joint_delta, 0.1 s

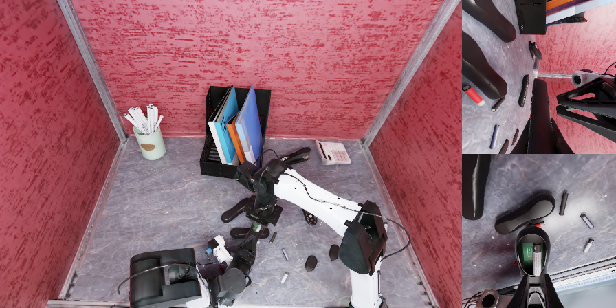R joints 46 115 105 -82 -8 74, 245 -23 142, -12 5 -99, -47 -88 2, 16. L joints -76 103 18 74 -48 -99, 205 1 110, 88 -46 -13, 12 -5 99, 20. Camera -111 81 910, 65 -1 -76, -1 -100 1

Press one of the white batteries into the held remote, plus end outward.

R500502500502497497498 L500501500500500500480
